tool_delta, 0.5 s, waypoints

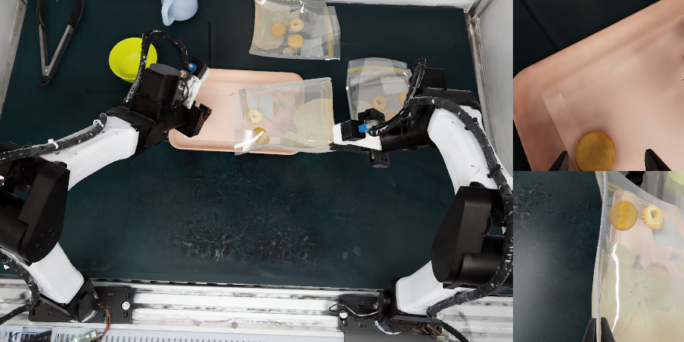R 159 774 320, -81 59 6, -7 -18 98, 2. L -128 855 448, 36 75 56, 84 0 -55, 55. Camera 918, 0 94 33, 100 0 0

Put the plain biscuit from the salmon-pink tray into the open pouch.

R534483514497524500498 L492500506501498499499
